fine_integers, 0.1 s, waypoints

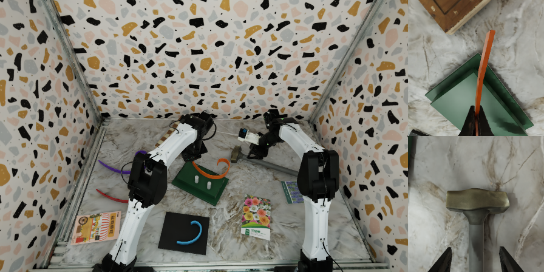R 481 -180 72, 16 40 -90, 94 -35 1, 56. L 425 86 93, 14 7 -99, 42 -91 0, 3. Camera -125 75 882, 65 -4 -76, -1 -100 4
48150,-18048,7165,-23352,-16265,-5383,5613,42460,8647,9308,-30257,-6703,-2336,344

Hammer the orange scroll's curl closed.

48204,-18007,7199,-23403,-16152,-5370,5640,42467,8626,9376,-30178,-6815,-2395,0
